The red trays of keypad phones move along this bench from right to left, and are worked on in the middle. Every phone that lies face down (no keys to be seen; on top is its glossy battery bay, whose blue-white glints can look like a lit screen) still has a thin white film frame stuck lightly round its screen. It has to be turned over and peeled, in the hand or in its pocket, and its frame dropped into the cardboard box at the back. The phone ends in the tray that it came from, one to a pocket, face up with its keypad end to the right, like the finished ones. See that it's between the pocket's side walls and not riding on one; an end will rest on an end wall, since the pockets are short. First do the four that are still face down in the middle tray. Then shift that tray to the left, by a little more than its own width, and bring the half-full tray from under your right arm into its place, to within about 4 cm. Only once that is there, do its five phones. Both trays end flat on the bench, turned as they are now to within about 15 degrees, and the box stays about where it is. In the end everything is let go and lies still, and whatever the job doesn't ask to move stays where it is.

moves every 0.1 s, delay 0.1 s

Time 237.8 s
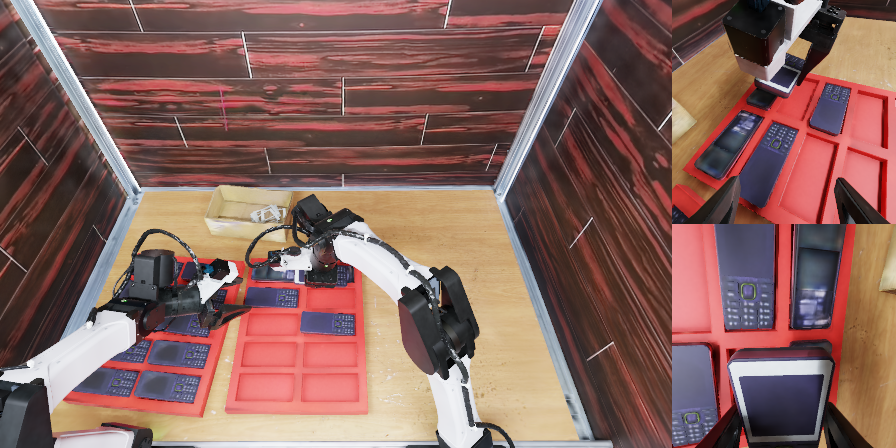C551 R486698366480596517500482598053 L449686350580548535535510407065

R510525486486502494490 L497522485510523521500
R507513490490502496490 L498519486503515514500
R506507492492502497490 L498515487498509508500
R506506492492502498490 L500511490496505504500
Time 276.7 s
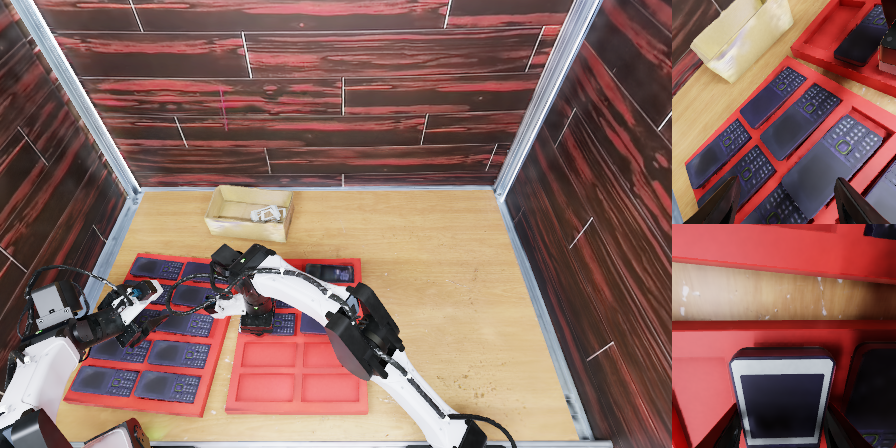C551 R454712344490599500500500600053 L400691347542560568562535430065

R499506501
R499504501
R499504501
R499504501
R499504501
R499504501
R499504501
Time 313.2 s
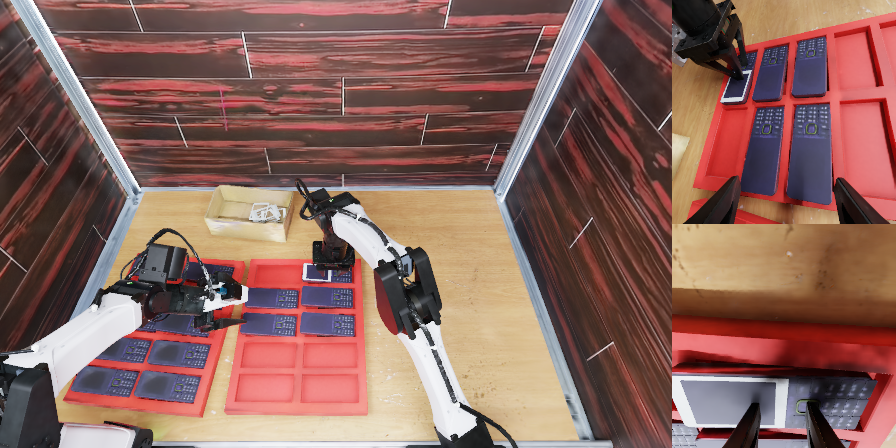C551 R494713378490599498599510502030 L448691346574563523506528404065

R497487503503503502500
R497487503503502502500
R497487503503502502500
R497487503503501502500
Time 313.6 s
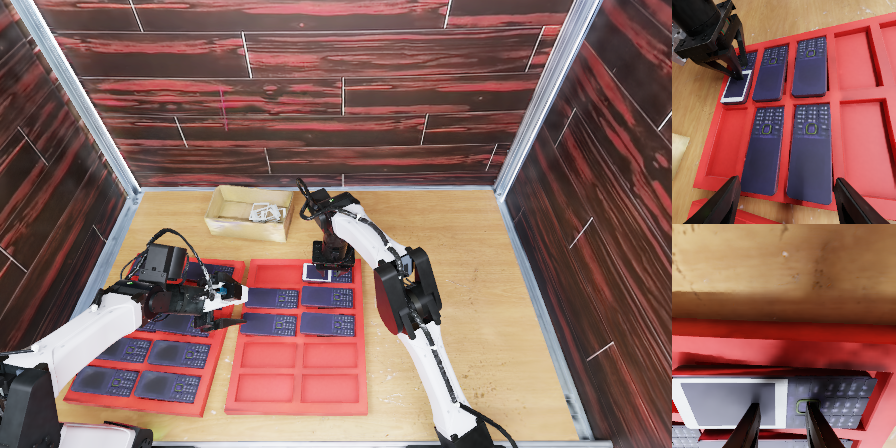C551 R494713378490599498599510500030 L448691346574563523506528404065

R497487503503501502500
R497488503503500502500
R498490502503500502500
R498493502
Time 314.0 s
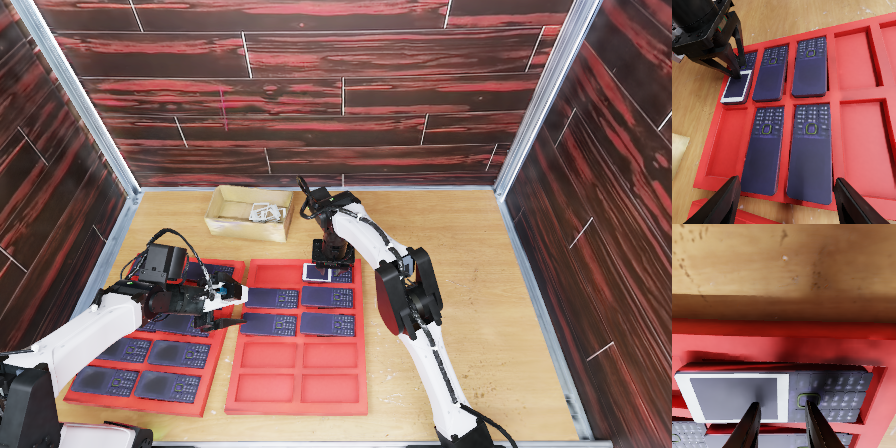C551 R493711379489599500599511498030 L448691346574563523506528404065

R499498501
R500503499
R500505499
R500505499
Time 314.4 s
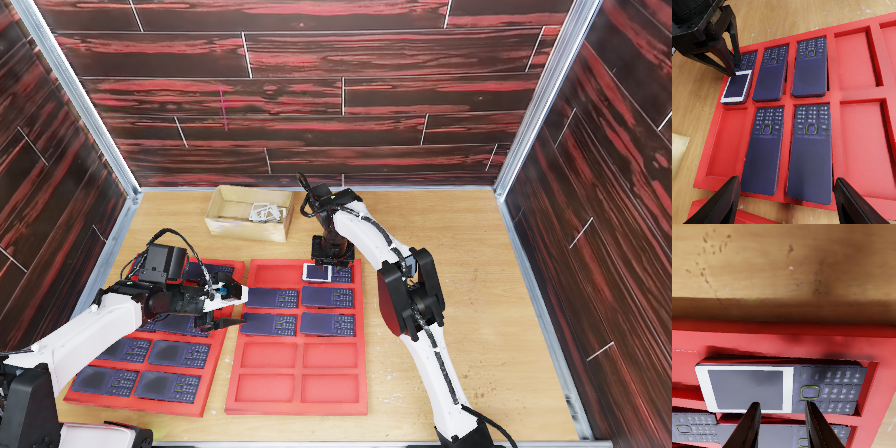C551 R493708379487599503599513499030 L448691346574563523506528404065

R501505499
R501505499
R501504499
R501504498
R501504498
R501504498
R500503499
R500502500
R500502500
R500502500
R500502499
R500502499
R500506499499500499500
R500509499498500499500
R501514499497500498500
R501519499496500498500
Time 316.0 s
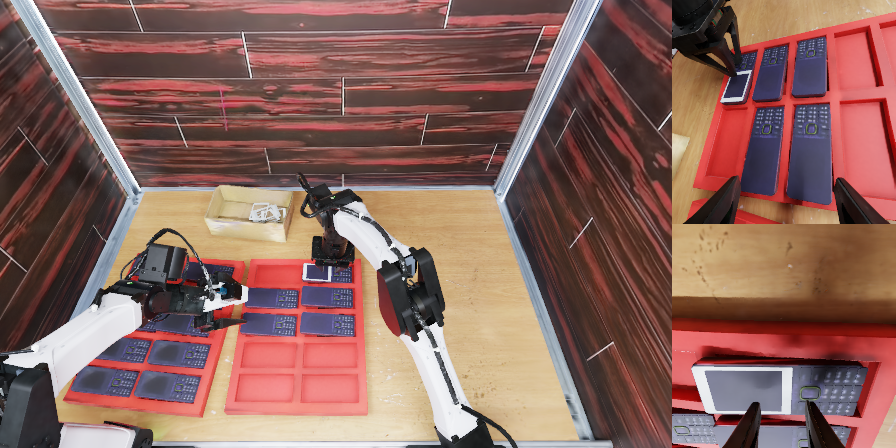C551 R493709379488599502599512499030 L448691346574563523506528404065

R500518499496500498500
R499513500
R499508501
R499508501
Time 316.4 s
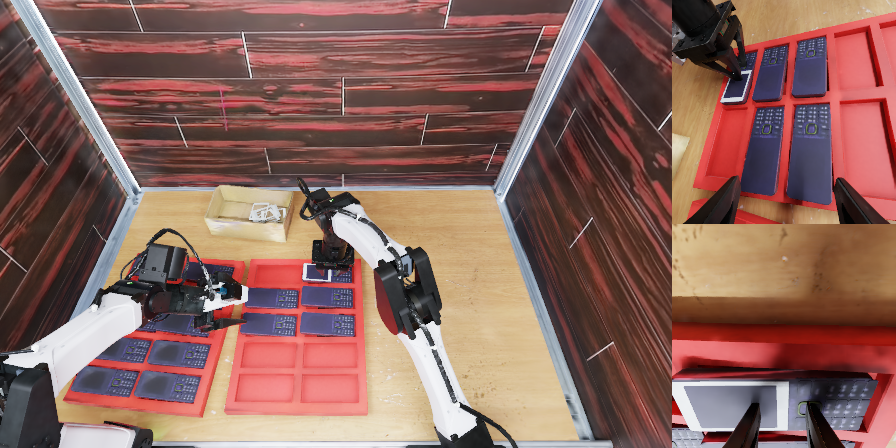C551 R493713379489599499599511498030 L448691346574563523506528404065

R499508501
R499508501
R499508501
R499508501
R500508501499500499470
R500507501499500499470
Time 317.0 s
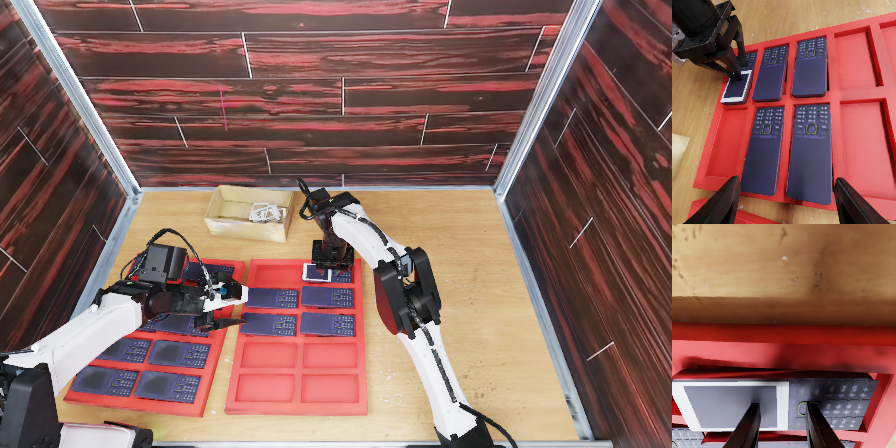C551 R493713379489599499599511498021 L448691346574563523506528404065

R501508500499500499488
R501507499499500499495
R501507499499500499494
R501507499499500499494
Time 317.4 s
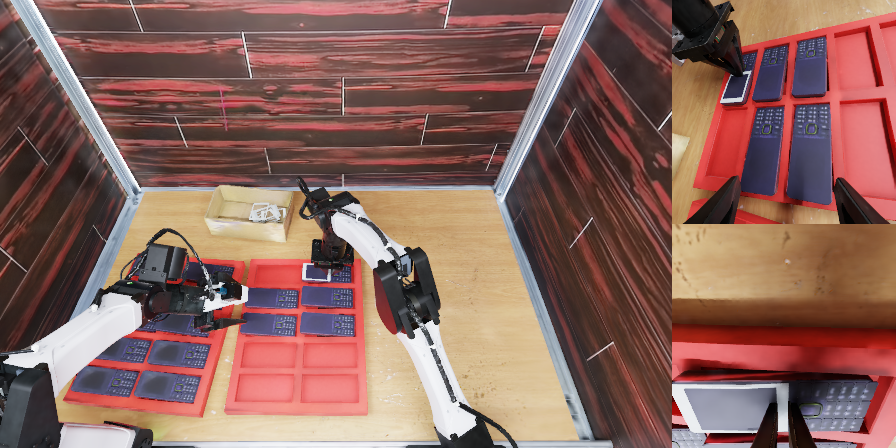C551 R493713379489599499599511498006 L448691346574563523506528404065

R501507499
R501507499
R500502499500500499494
R500498499501499500494
R499488498503499501494
R498479497504499502494
R497472497506499503494
R496465497507499503494
R496458497508499504494
R496451497509499505494
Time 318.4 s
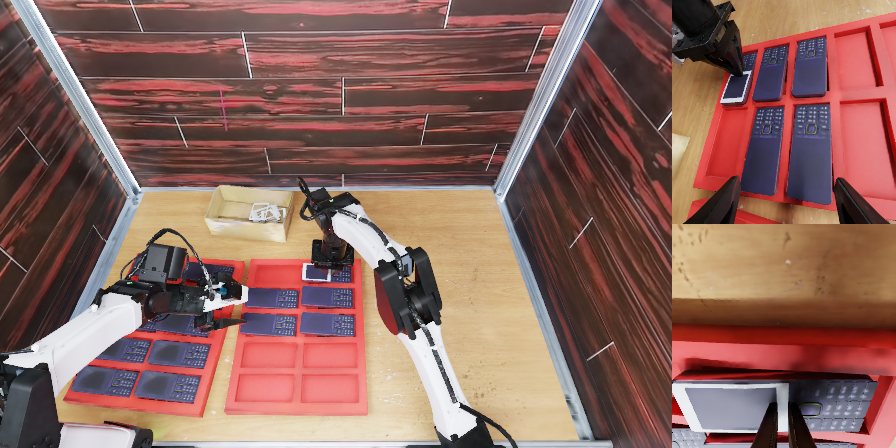C551 R493713379488599500599512498006 L448691346574563523506528404065

R497435498512499507494
R497421499515499508494
R495410503523497511494
R493406506528494513494
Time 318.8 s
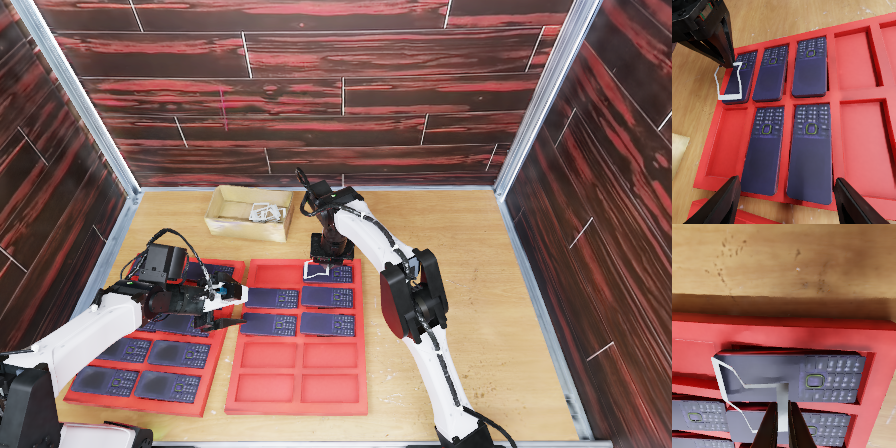C551 R492702379484599507599516500006 L448691346574563523506528404065

R482410521540488515494
R470415539551482516494
R457433557558480514494
R448443571563479513494
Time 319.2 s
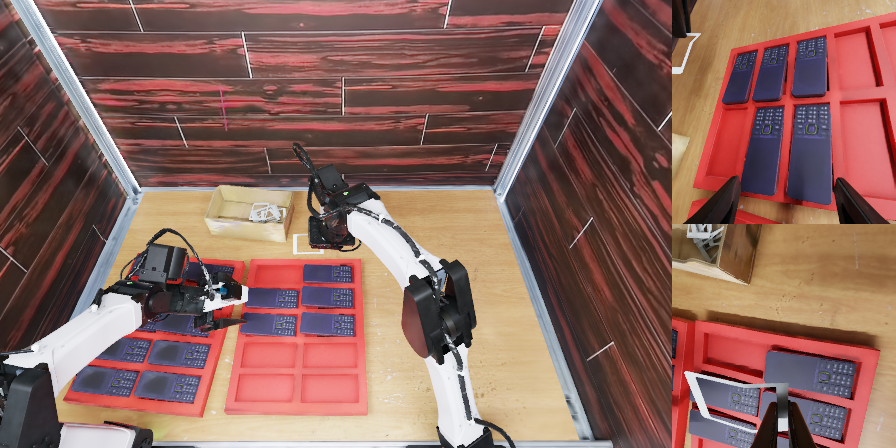C551 R488685384471589534595525517006 L448691346574563523506528404065

R443450580565482511494
R442449583567484510494
R442452584563489510494
R444455579557492510494
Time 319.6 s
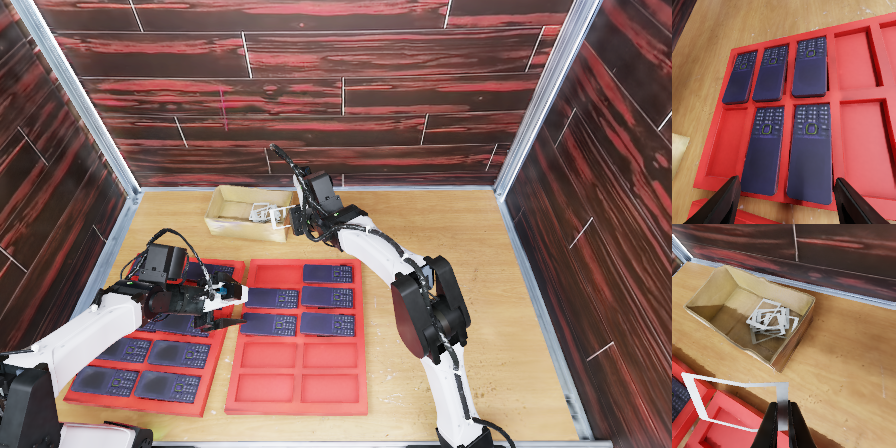C551 R472683405455559566588516545006 L448691346574563523506528404065

R449449570547496512495
R455437561541498514494
R469439540531499512494
R482450522522499509494
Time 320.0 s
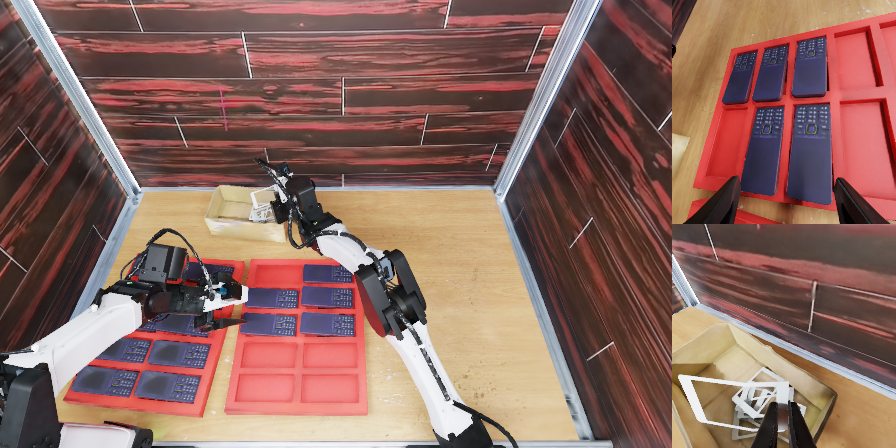C551 R457687428447529580584504554006 L448691346574563523506528404065

R492475507511500504494
R496492502506500502494
R497497500504500501494
R497498500503500501494
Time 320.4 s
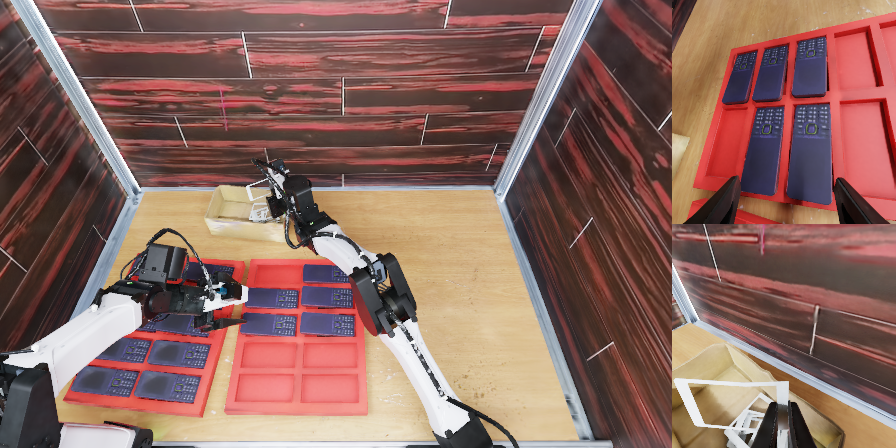C551 R454687432446523581584502555006 L448691346574563523506528404065

R497491499504500501494
R497485499505500501494
R497480499505500502494
R498478499505500502494
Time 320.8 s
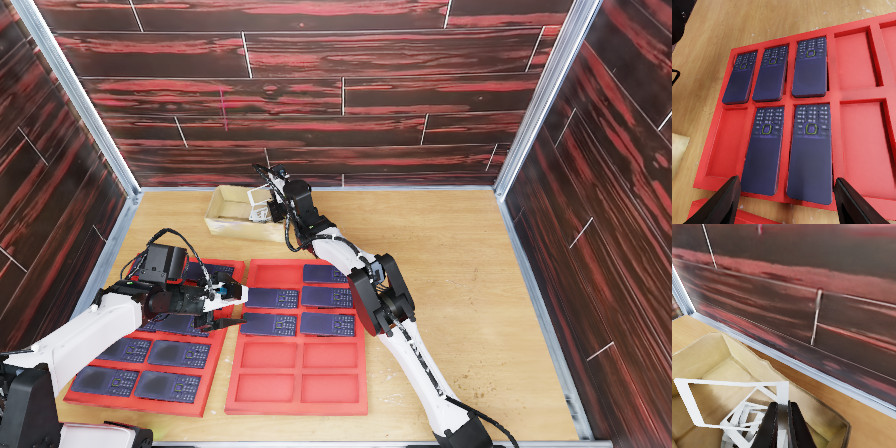C551 R454692432447525581584502555006 L448691346574563523506528404065

R497478499505500502495
R497478499505500502494
R498478499505500502494
R498479499505500502494
R499481499504500502494
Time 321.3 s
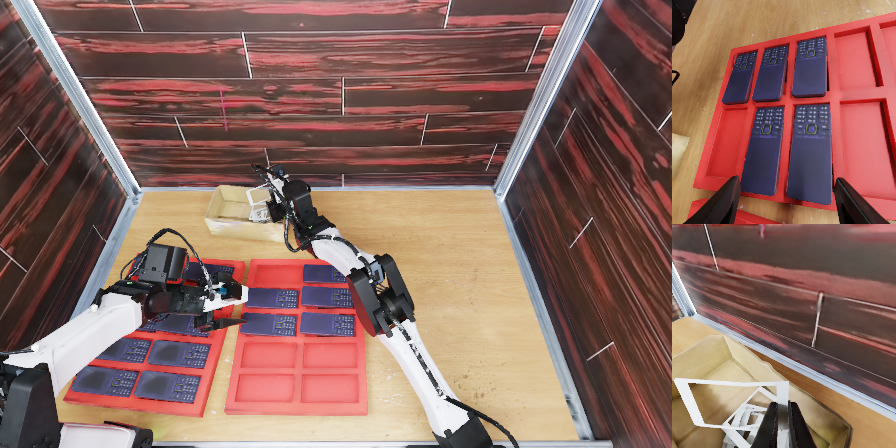C551 R453691432447523581584501555006 L448691346574563523506528404065

R501484500503500502494
R501486500
R501487500
R501487499
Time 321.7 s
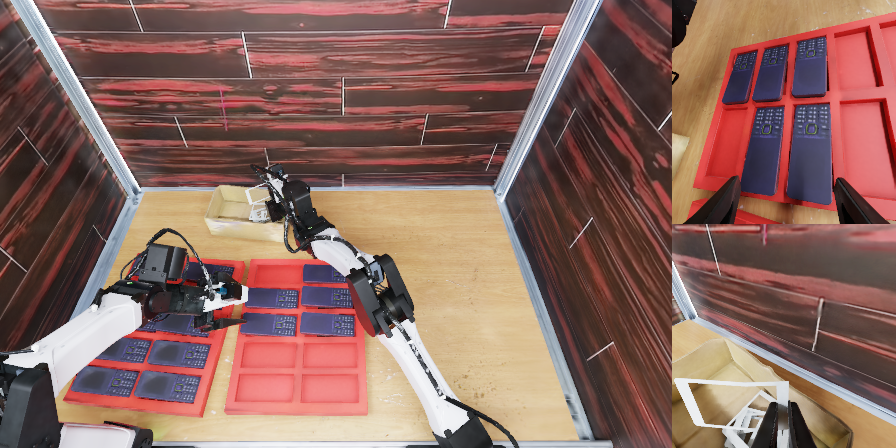C551 R453690432446522582584501555006 L448691346574563523506528404065

R501488499
R501490500
R501495500
hold
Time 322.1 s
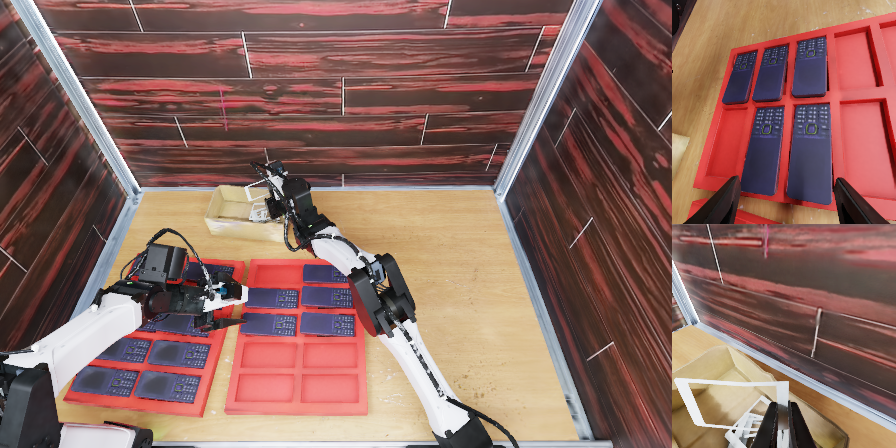C551 R453686432446520582584501555006 L448691346574563523506528404065

R500503501
R500504501
R501503501
R500503501
R500503500
R499503500
R500503500
R500503500
R500503500
R499503500
R500503500499500499540
R500503500499500499540
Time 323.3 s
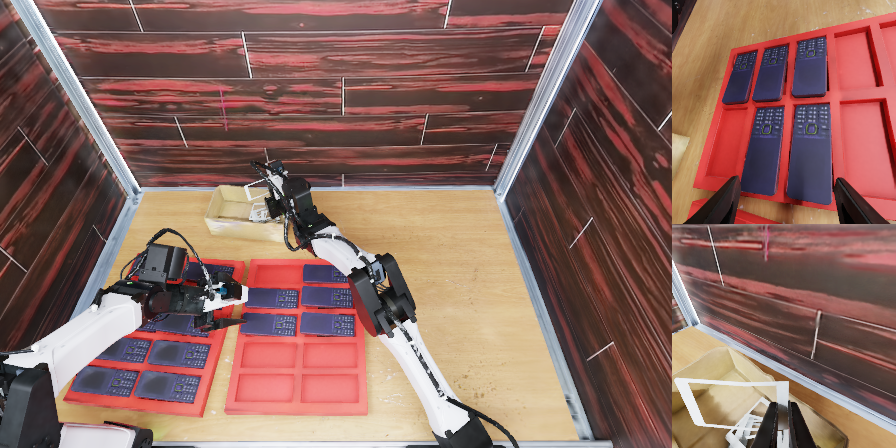C551 R453686432446519582584501555012 L448691346574563523506528404065

R500502500499500499540
R500502500500500500540
R500501500500500500538
R500501501500500500519
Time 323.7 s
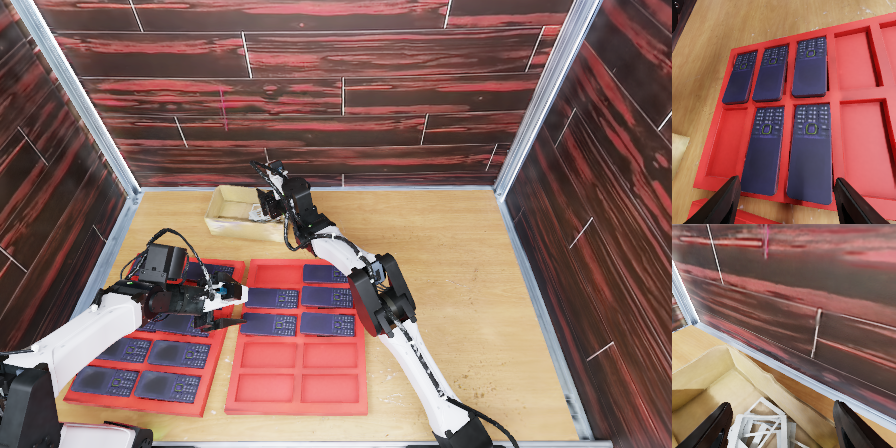C551 R453686432446520582584501555078 L448691346574563523506528404065

hold
hold
R500503500
R500504500
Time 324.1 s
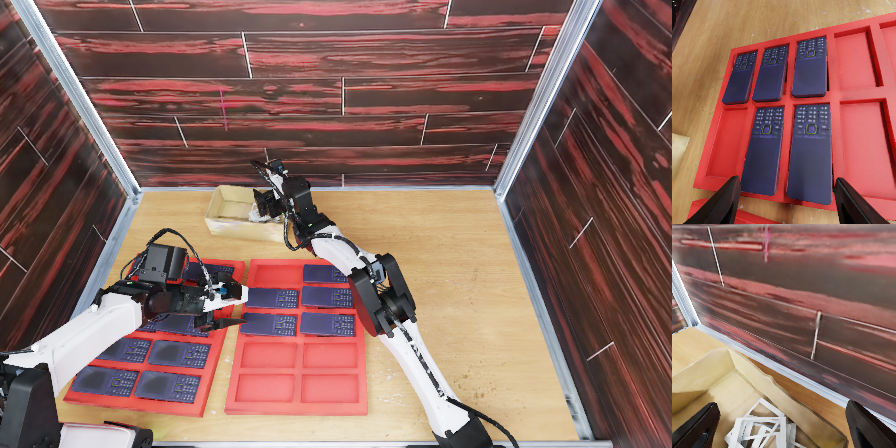C551 R453685432446520582584501555088 L448691346574563523506528404065

R500504500
R500504500
R500504500
R500504500
R501501496
R501498492498500499500
R504486476497499498500
R505465461497497498500
R505442453500496500500
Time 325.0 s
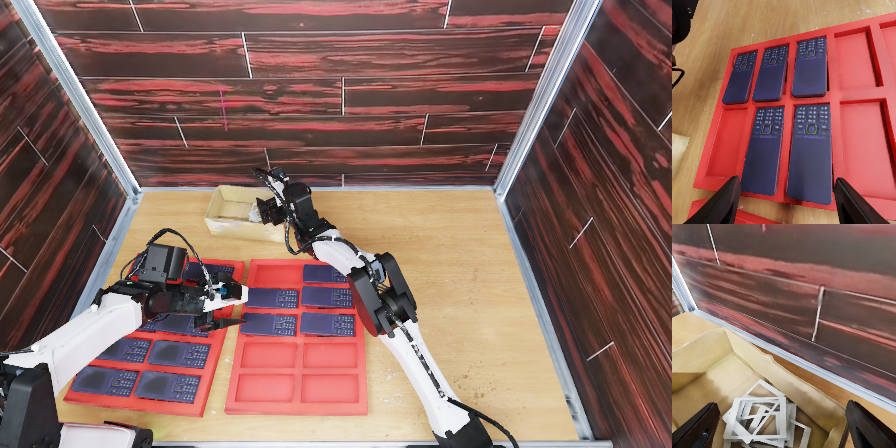C551 R455693428447528580584501555088 L448691346574563523506528404065

R501424454505496503500
R499439468505497504500
R500465481504498502500
R500490492
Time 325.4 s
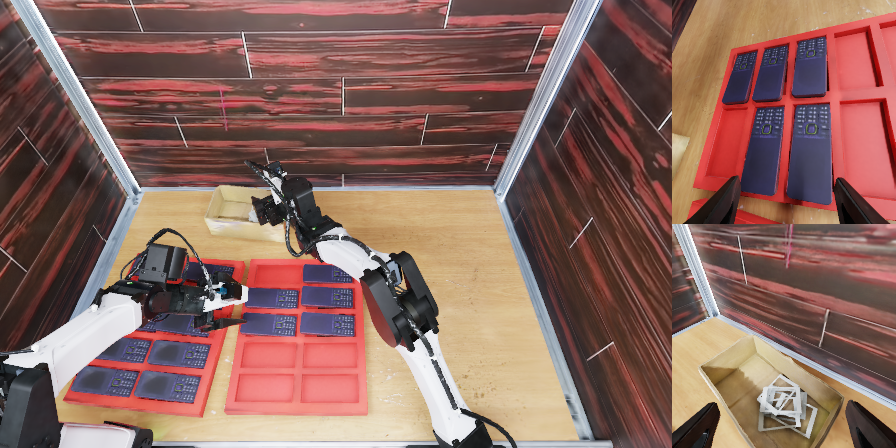C551 R455674416444525579582501558088 L448691346574563523506528404065

R502503495
R501500496
R501496497
R501496497
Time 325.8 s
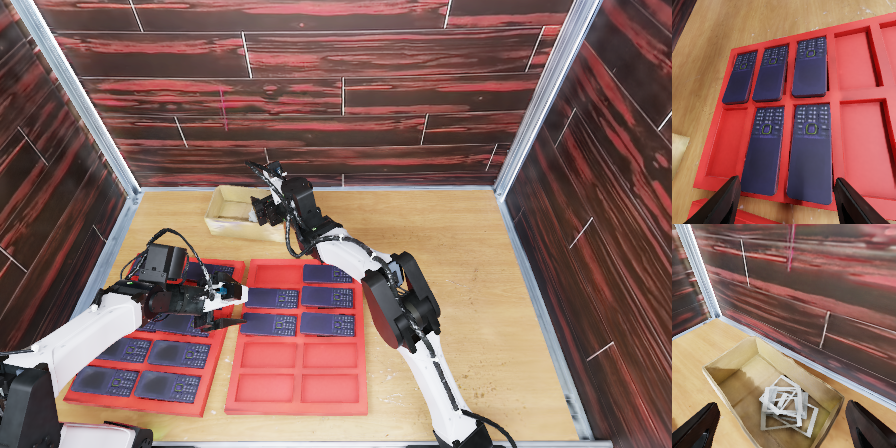C551 R456675415444526579581501558088 L448691346574563523506528404065

R500496497
R500495497
R500492498
R500491498
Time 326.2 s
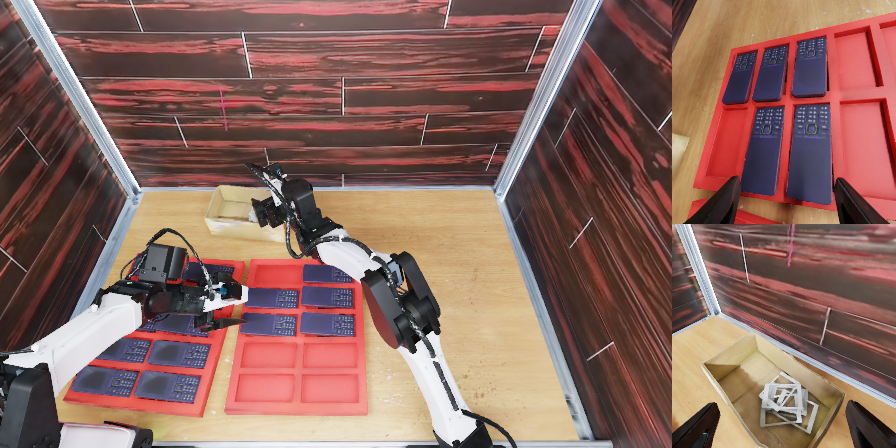C551 R456676415444527578581500558088 L448691346574563523506528404065

R500489498
R499489499
R499492499
R499497500
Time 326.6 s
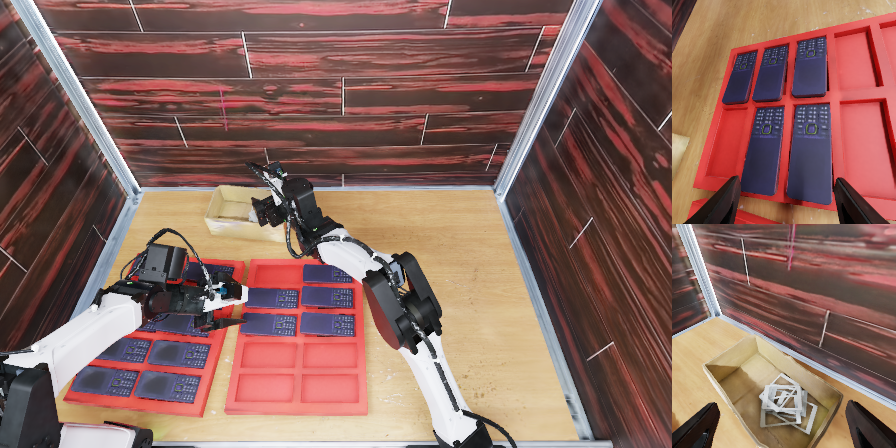C551 R456674415444526579581500558088 L448691346574563523506528404065

hold
hold
hold
hold
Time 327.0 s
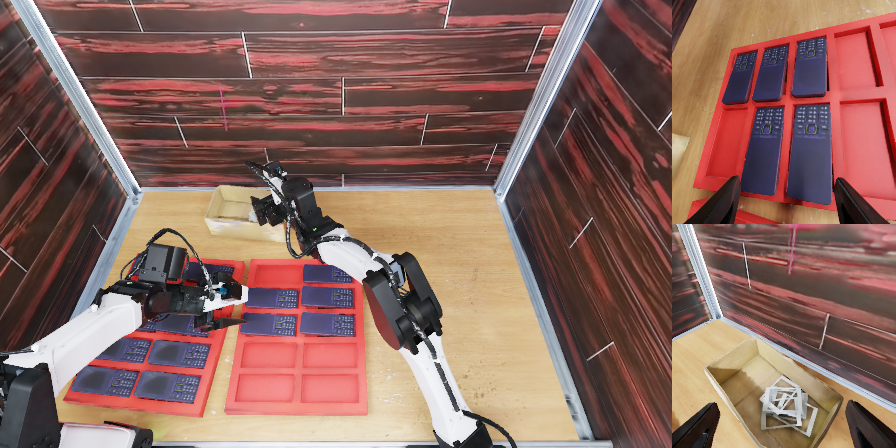C551 R456673414444525579581500558088 L448691346574563523506528404065

hold
hold
hold
hold
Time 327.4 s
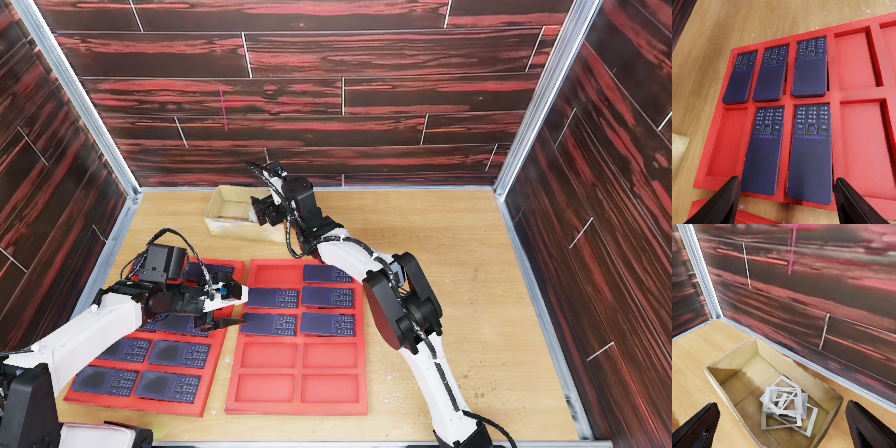C551 R456673414444525579581500558088 L448691346574563523506528404065

hold
hold
hold
hold
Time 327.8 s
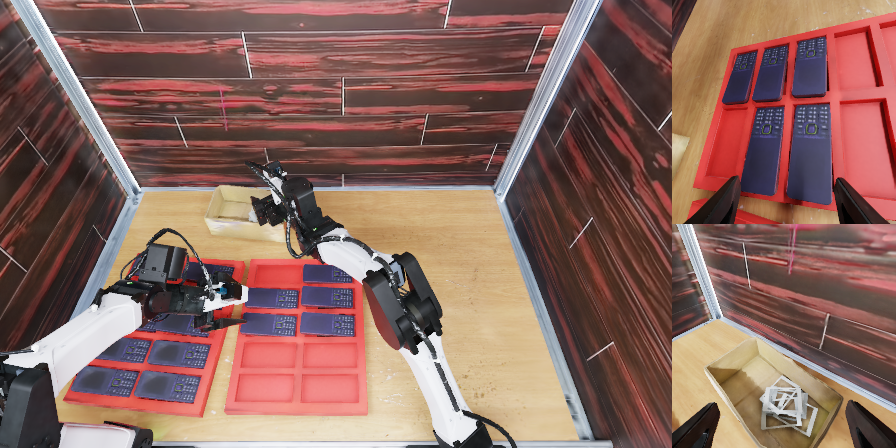C551 R456673414444525579581500558088 L448691346574563523506528404065

hold
hold
hold
hold
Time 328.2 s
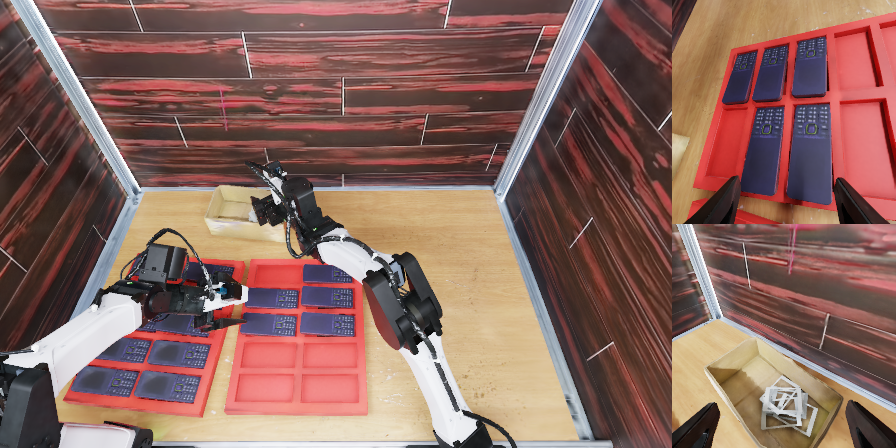C551 R456673414444525579581500558088 L448691346574563523506528404065

done
